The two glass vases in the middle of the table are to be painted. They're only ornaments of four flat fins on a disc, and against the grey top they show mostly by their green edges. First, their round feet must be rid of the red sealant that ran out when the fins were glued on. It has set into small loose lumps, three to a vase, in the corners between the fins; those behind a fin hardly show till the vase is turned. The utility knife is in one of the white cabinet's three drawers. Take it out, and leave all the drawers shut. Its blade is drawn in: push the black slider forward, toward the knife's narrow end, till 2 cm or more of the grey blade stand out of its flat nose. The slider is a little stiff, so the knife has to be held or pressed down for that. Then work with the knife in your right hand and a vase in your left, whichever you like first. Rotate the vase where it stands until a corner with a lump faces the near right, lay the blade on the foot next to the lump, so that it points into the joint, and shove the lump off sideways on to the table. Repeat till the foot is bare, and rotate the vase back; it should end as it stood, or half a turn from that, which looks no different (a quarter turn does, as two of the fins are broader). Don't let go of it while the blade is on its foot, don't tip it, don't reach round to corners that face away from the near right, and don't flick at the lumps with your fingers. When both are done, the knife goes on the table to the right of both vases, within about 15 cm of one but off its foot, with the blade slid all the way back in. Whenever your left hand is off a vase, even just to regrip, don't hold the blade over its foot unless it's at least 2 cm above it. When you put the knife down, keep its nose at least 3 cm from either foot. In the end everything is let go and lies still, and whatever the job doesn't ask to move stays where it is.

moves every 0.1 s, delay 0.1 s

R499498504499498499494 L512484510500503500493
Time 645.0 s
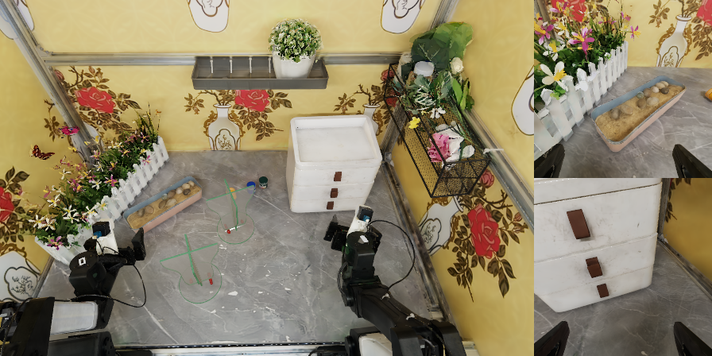C550 R566687369518528594597509479094 L404691362499519598600500501094

R498496508499497499494 L524467520501505500493
R497493512499495499492 L533450529502507500488
R497488516500495498495 L533448531501507500492
R496484517500494498491 L531460528496505500489
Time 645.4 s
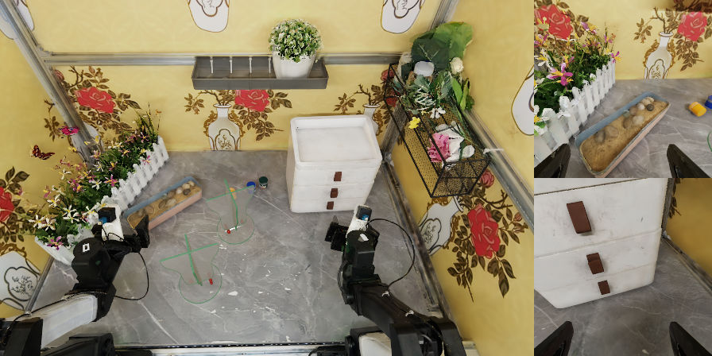C550 R566689370515531594598508481085 L412678369506514599600501493082

R495485517500494497494 L532466526494505500493
R496487516500494497492 L536467525495506500488
R496489516499493497494 L538469524495507500492
R496488516499493497491 L542475521495507500490
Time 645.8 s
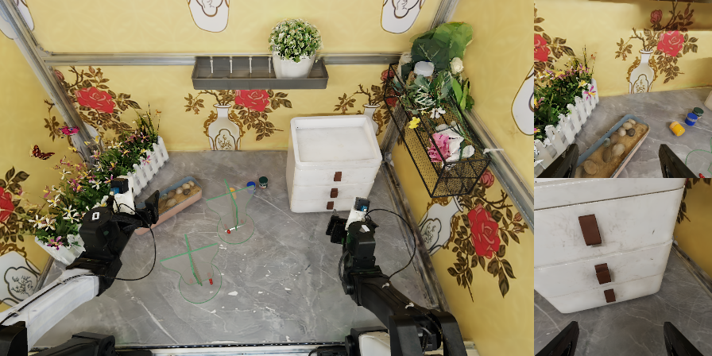C550 R564686374511531594599507486075 L424664379515514598599501485067

R496486517500493497494 L545477519496508500494
R495486517500493497492 L550480516497508500493
R495488516499493497494 L553482515498509500500
R496487516499493497491 L557486512499509500495
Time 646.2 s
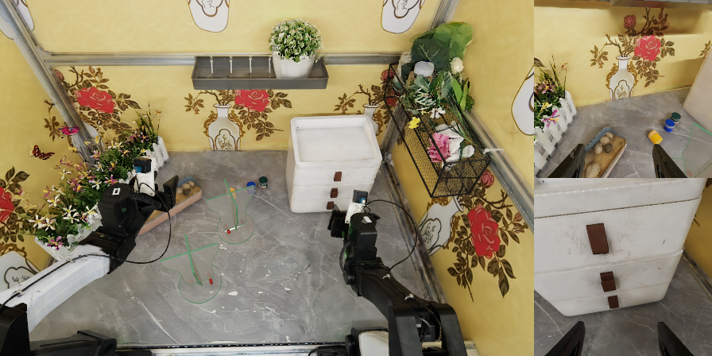C550 R563684378506533594600505492064 L440657385526518595596502474057

R496487516499494497494 L559489510499509499500
R496488516499494497491 L562492508500510499495
R496488515499493497494 L564492507500510499500
R496488515499493497491 L565491507500510499495
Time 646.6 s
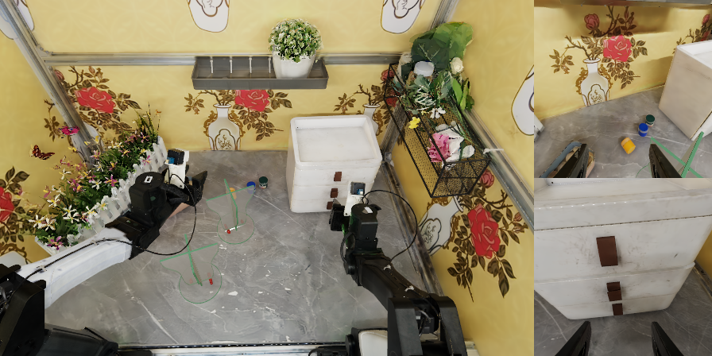C550 R562682382502534594600503497053 L460656389538520590592502461051

R497488515500493497494 L565490507501510498500
R496489514500494498491 L565490507501510498495
R497490513500495498494 L565492507500511498500
R498490511500496498500 L567492507500511499495
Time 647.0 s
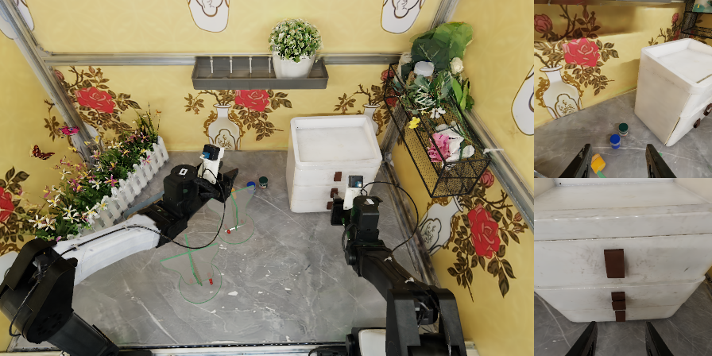C550 R561680386497536593600502503042 L482656391549521585586502449045

R499490509501496498500 L568492506500512499500
R500491507501497498500 L569494504500512499495
R500492506 L569496502499513499500
R500492506 L561498501499512500495
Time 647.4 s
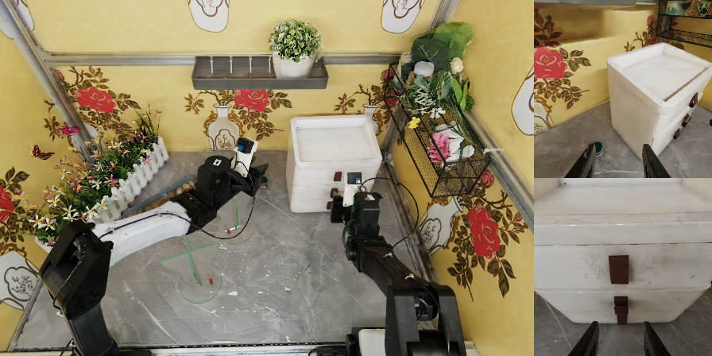C550 R560679387495537593600501506041 L504654395558520579580502440039

R501491506 L553498501499511500500
R501491506 L539498500499509500500
R501491506 L530499499499507500500
R501492505 L521499498499505500500
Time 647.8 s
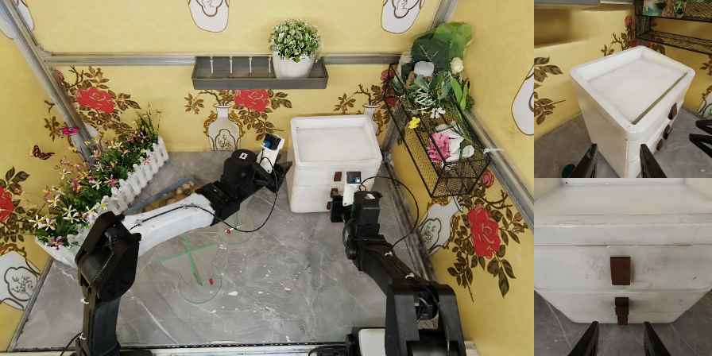C550 R560679388494537593600500506041 L519654397566521573574501433036

R501496502 L517499498499504500500
L512499498500504500500
L509498498500503500500
L507498498
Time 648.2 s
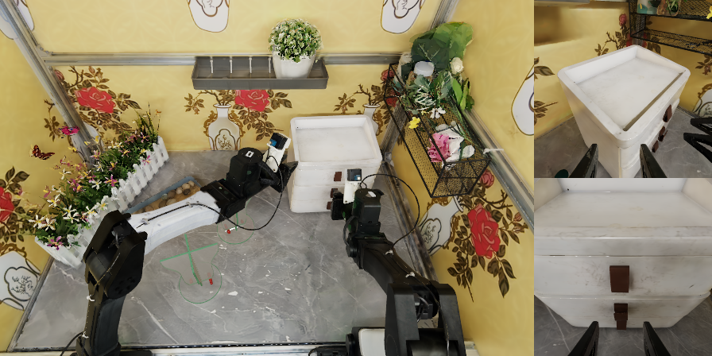C550 R560677389494536593600500507041 L522655397567522571572501431036

L507498498
L507497498
L507496499
L506497498
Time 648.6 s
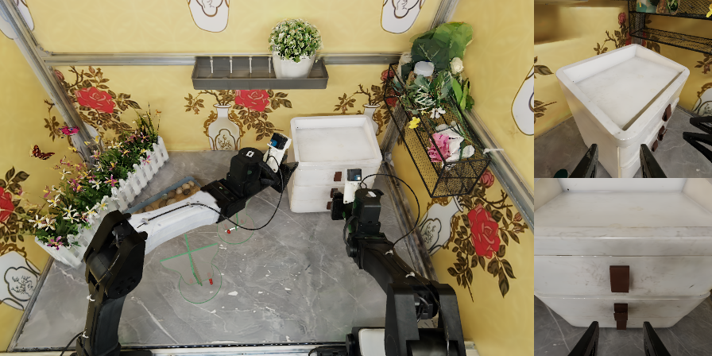C550 R560677389494536593600499507041 L523655397568522570572501431036

L504499499
L502500499
hold
hold
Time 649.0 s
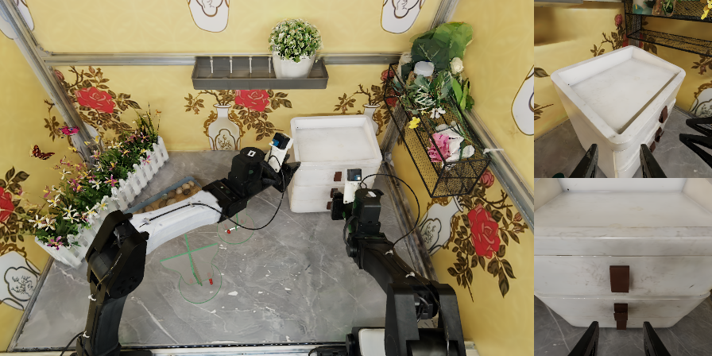C550 R560677389494536593600499507041 L524654396569522569571501430036

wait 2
R499500507 L508503509
R499500514 L515507517
R498500520 L521511523
R498497522 L521517524
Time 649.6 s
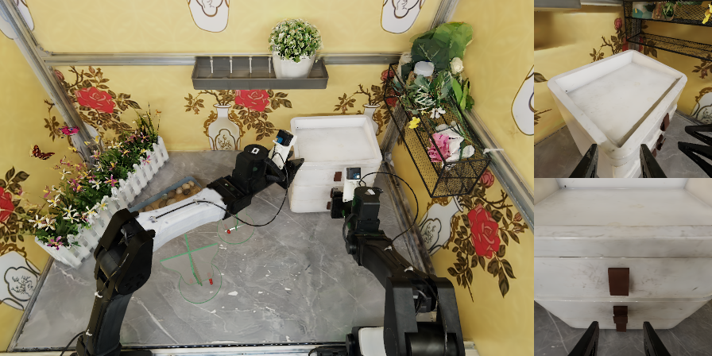C550 R560679391494537593600500507041 L528654400569520570571501429036

R497495520 L511521516
R497494518 L502522507
R497494514 L496525501
R498494510 L495526500
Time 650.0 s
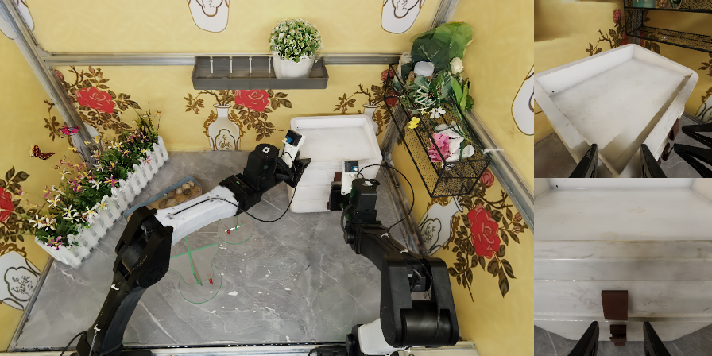C550 R560679397494538592600500507041 L532659404569521569571501429036

R498494507 L494531500
R498494505 L493535500497499502500
R498495504 L493539499495499504500
R498496503 L493543499493499506500
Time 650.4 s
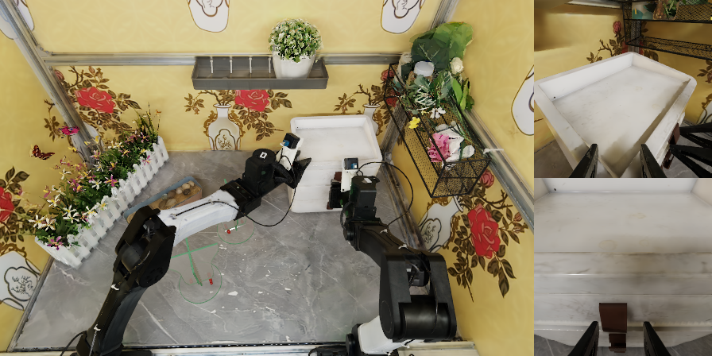C550 R560679399494537593600500507041 L532659404570513570570502429036

R498496502 L493546499492499507500
R498496502 L493549499491499508500
R498496502 L492552499490499508500
R498497502 L493555499490499509500
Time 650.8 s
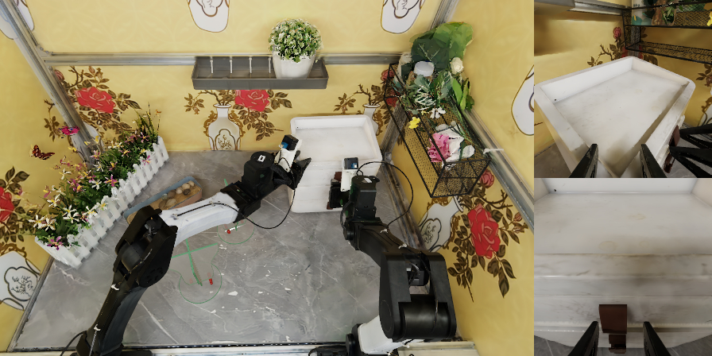C550 R560678399494537593600500507041 L532658404571509570570502429036

R498498501 L493555499489499510500
R498499501500500500460 L493555499489499510500
R499499500500500500460 L493555499488499511500
R502500500500501500481 L493555500488499511500
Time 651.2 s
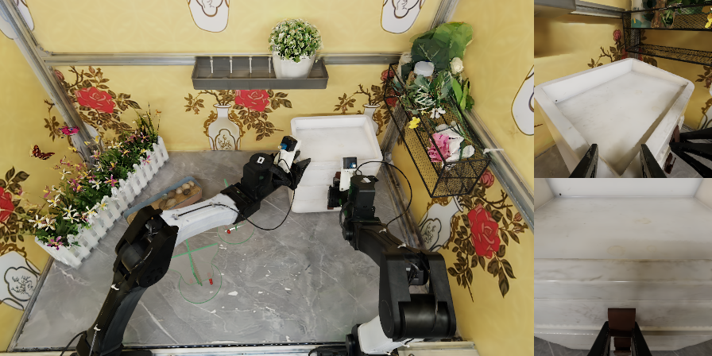C550 R559678399493536593600499508020 L532659404571507570570502429036

R502500500500501500482 L493555500488499511500
R502500500500501500482 L493555500488499511500
L493555499488499511500
L494553499488499511500
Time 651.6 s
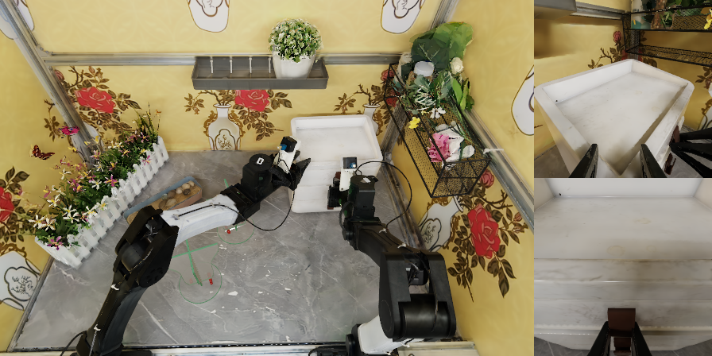C550 R559678399493536593600500507020 L532658404571506570570502429036

L495553499488499511500
L495552499487499512500
L495552499487499512500
L495552499487499512500
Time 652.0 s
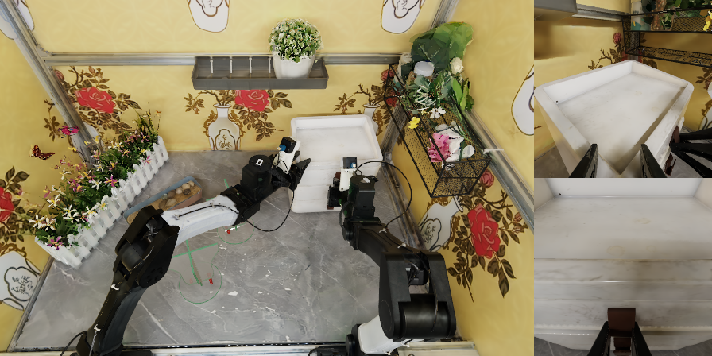C550 R559678399493536593600500507020 L532658404571505570570502429036

L495552499487499512500
L496552498487499512500
R501500494 L495552499487499512500
R501500488 L495552499487499512500
R501500477497500500490 L495552499487499512500
R501500465494500500490 L495552499487499512500
R501500456491500500490 L495552499487499512500
R500500453490499500490 L495552499487499512500
R500501453490499500490 L495552499487499512500
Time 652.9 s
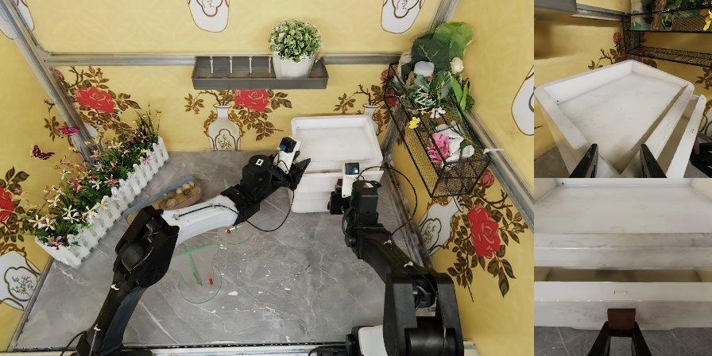C550 R560678390494542591600500506020 L532659404571505571571502429036

R500500453490498500490 L495552499487499512500
R500500466493498500490 L495552499487499512500
R500500469494498500490 L495552499487499512500
R500500472495498500490 L495552499487499512500
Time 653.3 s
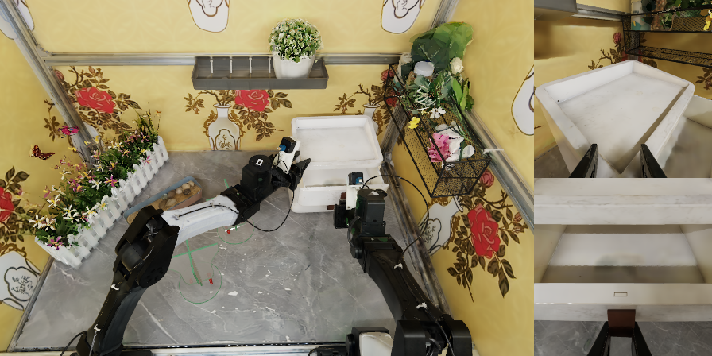C550 R561678378495551586600500506020 L532659404571505571571502429036

R500500470495498500490 L495552499487499512500
R500500477496498500490 L495552499487499512500
R500500481497498500490 L495552499487499512500
R500500484498498500490 L496552498487499512500
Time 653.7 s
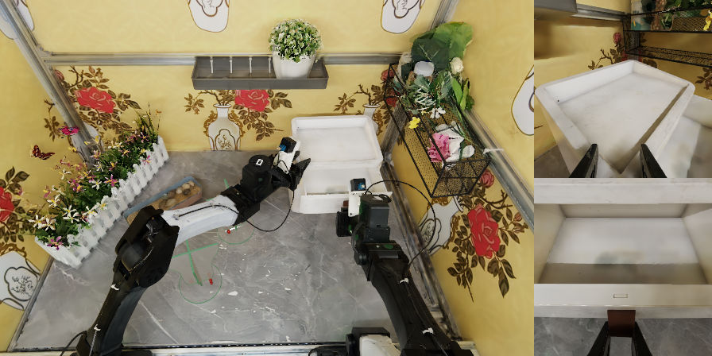C550 R561678371495556583600500506020 L532659404571505571571502429036

R500499483498498500490 L495552499487499512500
R500500484498498500490 L495552499487499512500
R500500485498498500490 L495552499487499512500
R500500486498498500490 L495552499487499512500
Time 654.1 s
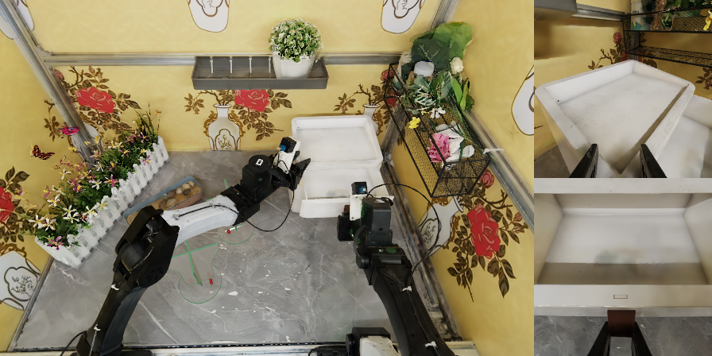C550 R561678368495558581600500506020 L532659404571505571571502429036

R500499486 L495552499487499512500
R500500487498498500490 L495552499487499512500
R500500490 L495552499487499512500
R500500493 L495552499487499512500
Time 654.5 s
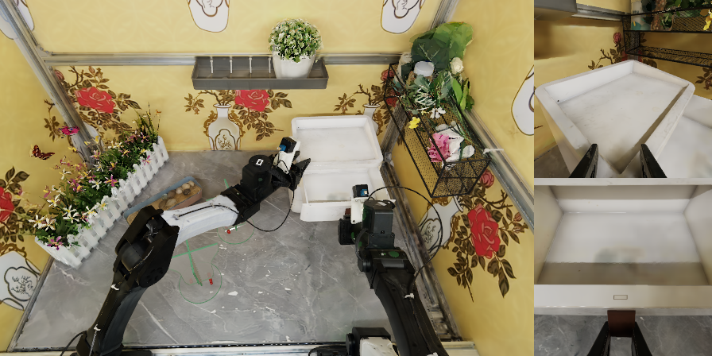C550 R561678365495560580600500506020 L532659404571505570571502429036

R499499495 L495552499487499512500
R499499495 L495552499487499512500
R499499496 L495552499487499512500
R499500498 L495552499487499512500
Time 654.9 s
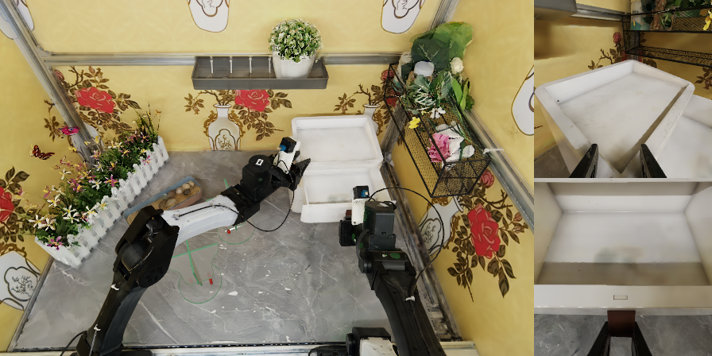C550 R562677364495560580600500506020 L532659404571505570570502429036

L495552499487499512500
R498500500 L495552499487499512500
R498500501 L495551499487499512500
L495552499487499512500
R498500516505500500490 L495552499487499512500
R498500531509500500490 L495552499487499512500
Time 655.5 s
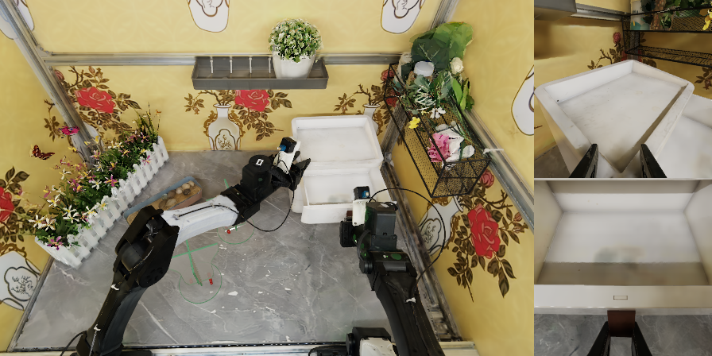C550 R562677363495561579600500507020 L532659404571505570570502429036

R497499532509500501490 L495552499487499512500
R497497538512500501490 L495552499487499512500
R497499540513500501490 L495551499487499512500
R497499534511500501490 L495552499487499512500
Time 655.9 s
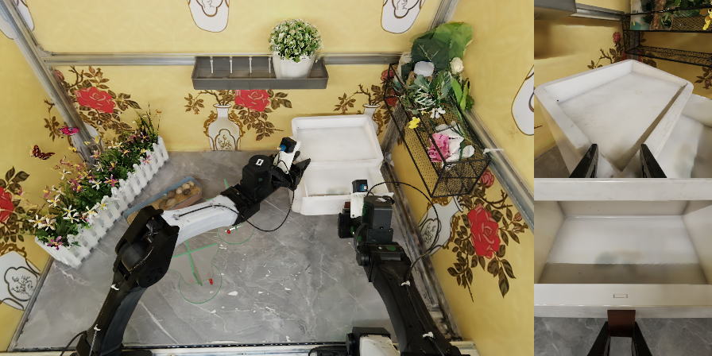C550 R562678371494556583600500507020 L532659404571505570570502429036

R497499538512501501490 L496551498487499512500
R496499539513501501490 L495551499487499512500
R496499534511501501490 L495552499487499512500
R496499532510501501490 L495551499487499512500
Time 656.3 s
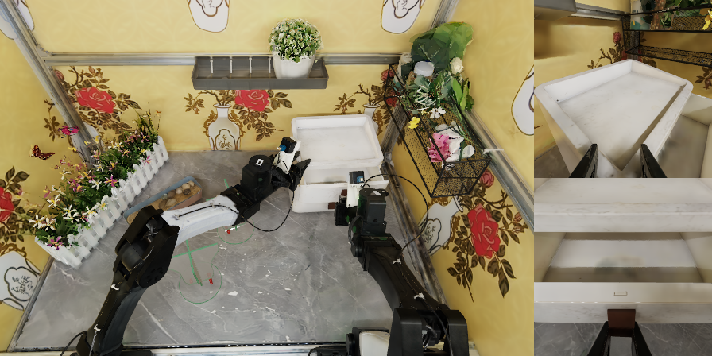C550 R561678382494547588600500507020 L532659404571505570570502429036

R497499529508501501490 L495551499487499512500
R497499529507501501490 L495551499487499512500
R497499527505501501490 L495551499487499512500
R497500522503501501490 L495551499487499512500
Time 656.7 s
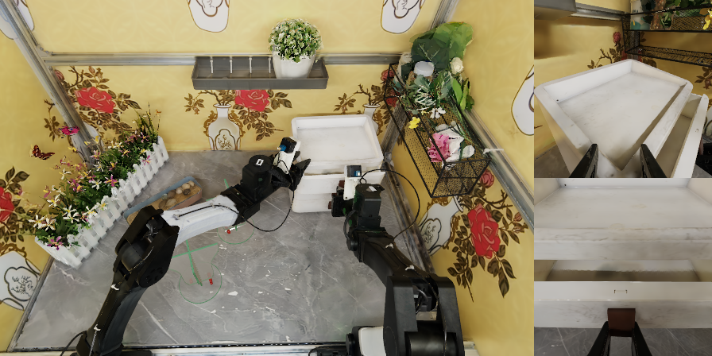C550 R561678391493539592600500507020 L532659404571505570570502429036

R497500519 L495551499487499512500
R497500514 L495551499487499512500
R497500513 L495551499487499512500
R497500513 L495551499487499512500
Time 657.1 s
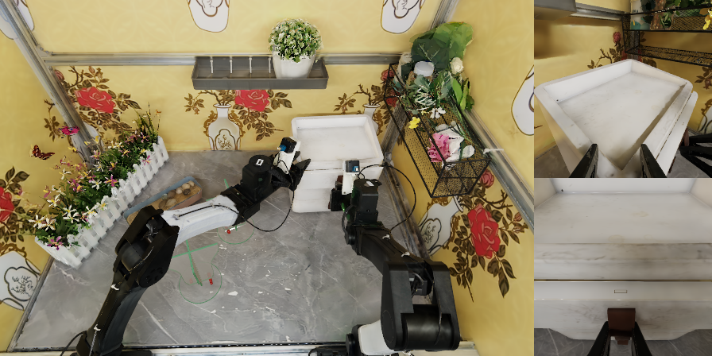C550 R560678396493537593600500508020 L532659404571505570570502429036

R497500515 L495551499487499512500
R497500515 L495551499487499512500
R497500514 L495551499487499512500
R497500511 L496551499487499512500
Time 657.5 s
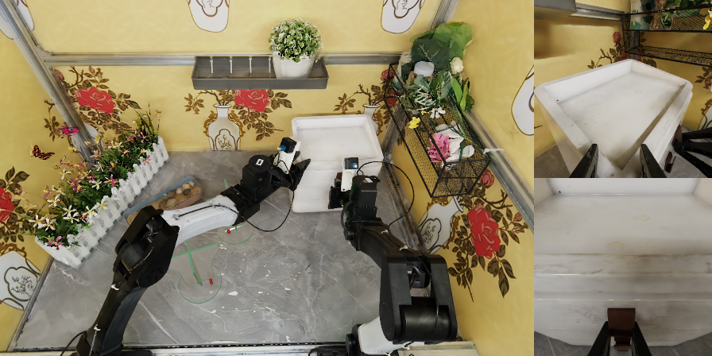C550 R560678399493537593600500508020 L532659404571505570570502429036

R497500508 L496551499487499512500
R498500507 L495551499487499512500
R498500506 L495551499487499512500
R498500506 L495551499487499512500
R497500506 L495551499487499512500
R498500506 L495551499487499512500
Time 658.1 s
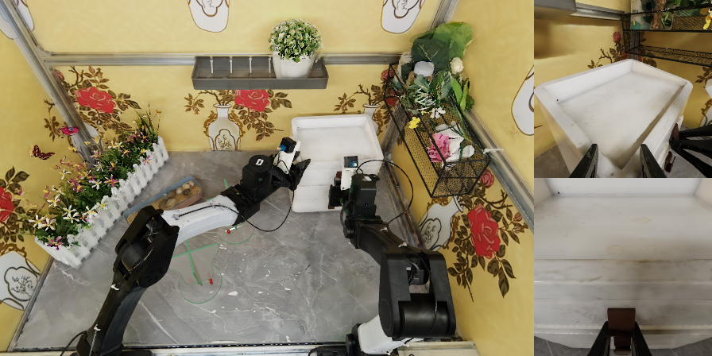C550 R560678400493537593600500508020 L532659404571505570570502429036

R498500504 L496551499487499511500
R498500503 L496551499487499511500
R498500502 L496550499488499511500
R498500501 L496550498488499511500
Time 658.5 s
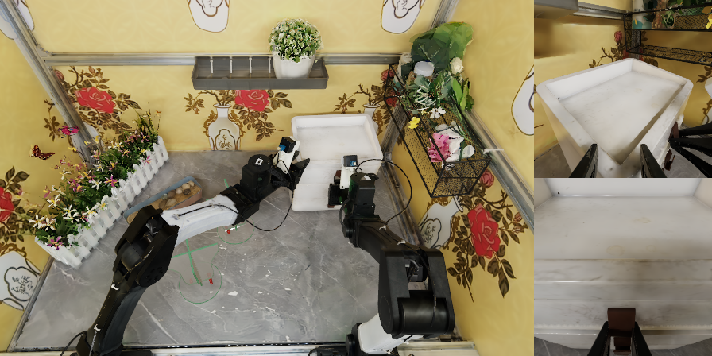C550 R560678401494537593600499507020 L531659404570506571571502429036

L496550498488499511500
L496550498488499511500
R499500500500500500522 L497550498487499511500
R499500500500500500522 L497550498487500511500
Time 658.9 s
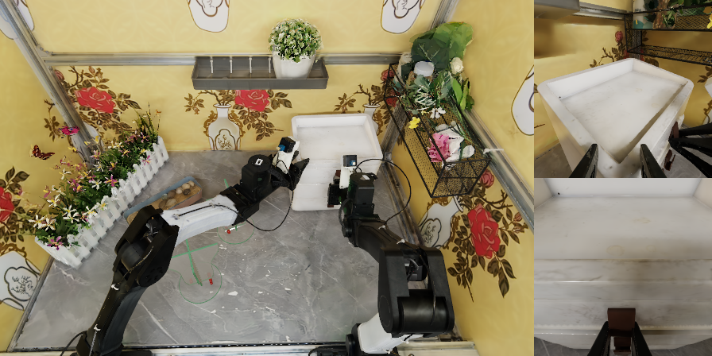C550 R560678401494536593600499506021 L531659404570505571571502430036

R499500500500499500519 L497550498487500511500
R502503498 L497549498487500511500
R502504498 L497550498487500511500
R501503498 L497549498487500511500
R501503485 L497550498487500511500
R501503472 L497550498487500511500
R502508463 L497550498487500511500
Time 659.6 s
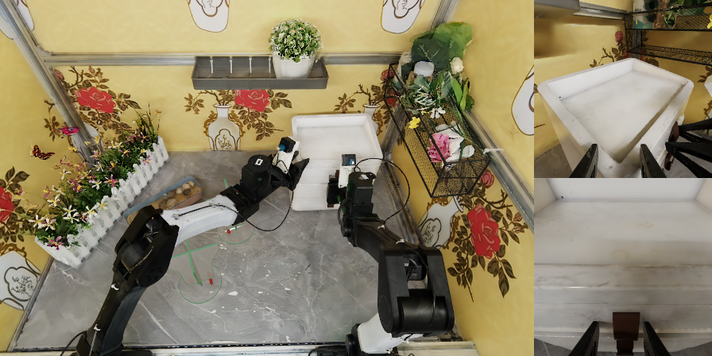C550 R559677400494536593600499507040 L531659404570505571571502430036

R502511461 L497549498487500511500
R503524472 L497549498487500511500
R502532481 L497550498487500511500
R502532489 L497550498487500511500
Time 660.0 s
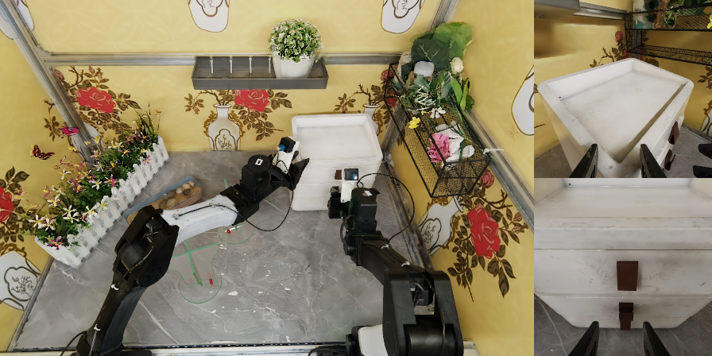C550 R559680391494536593600500507040 L531659404570505571571502430036

R502528493 L497550498487500511500
R502521495 L497550498487500511500
R502517495 L497550498487500511500
R502513495 L497550498487500511500
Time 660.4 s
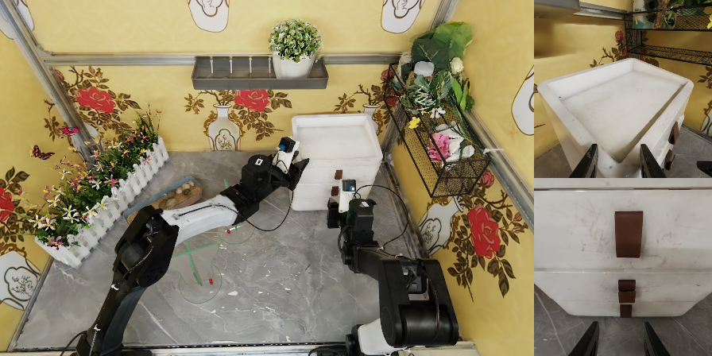C550 R559690389494537593600500507040 L531659404570505571571502430036

R502513495 L497550498487500511500
R502513495 L497550498487500511500
R502514494 L497549498487500511500
R502515494 L497549498487500511500
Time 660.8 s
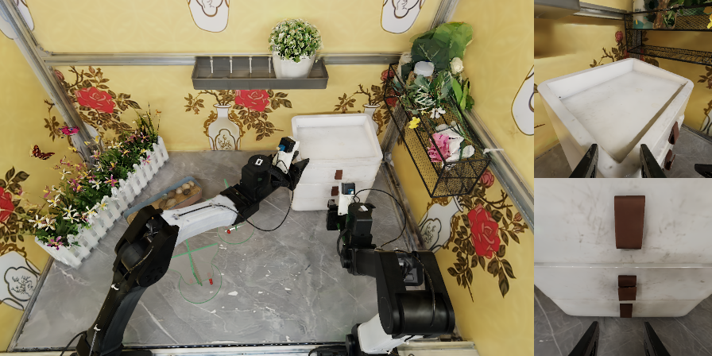C550 R559692389493535593600500507040 L531659404570505571571502430036

R502514493 L497550498487500511500
R502512494 L497550498487500511500
R502509494 L497549497487500511500
R502508494 L497550498487500511500
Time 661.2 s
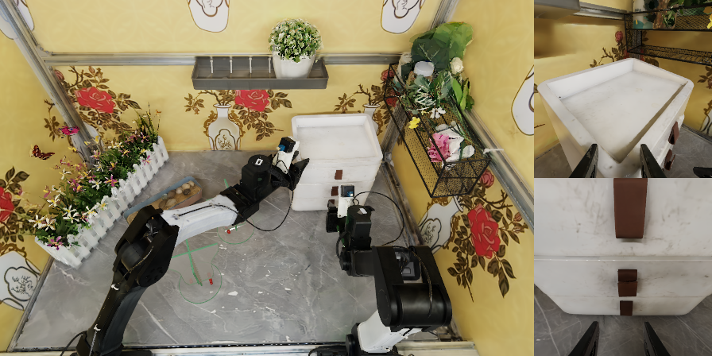C550 R559694389493535593600500507040 L531659404570505571571502430036

R502508493 L497550498487500511500
R502509493 L497550498487500511500
R502510493 L497550498487500511500
R502508494 L497550498487500511500
